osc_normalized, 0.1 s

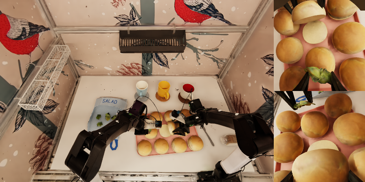R 275 -128 63, 4 78 -63, 96 -21 -20, 70. L 269 20 92, 6 -51 -86, -97 19 -18, 38. Camera -74 108 897, 61 -5 -79, -10 -99 -1

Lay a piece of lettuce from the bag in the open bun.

[0.000, 0.000, 0.000, 0.000, 0.000, 0.000, -0.47, -0.001, -0.038, -0.005, -0.028, -0.004, -0.003, 0.21]
